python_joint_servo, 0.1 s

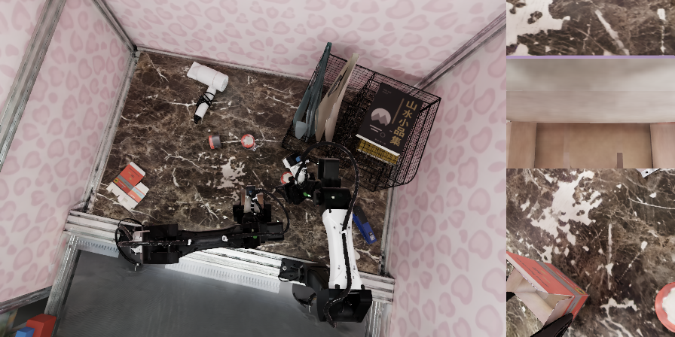R joints 10 84 67 -55 -37 -24, 284 -153 161, 11 63 -77, 67 -62 -42, 61. L joints -74 119 87 -53 -36 -86, 206 -58 54, 57 11 -82, 23 -97 3, 81. Camera 159 -73 1068, 17 4 -98, 20 -98 0
right.servo_j([0.173, 1.468, 1.167, -0.964, -0.646, -0.418])
right.gripper.move(0.061)
left.servo_j([-1.290, 2.084, 1.525, -0.931, -0.622, -1.501])
left.gripper.move(0.081)

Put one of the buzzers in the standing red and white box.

right.servo_j([0.216, 1.534, 1.247, -1.066, -0.449, -0.562])
right.gripper.move(0.070)
left.servo_j([-1.295, 2.126, 1.516, -0.933, -0.660, -1.542])
left.gripper.move(0.070)
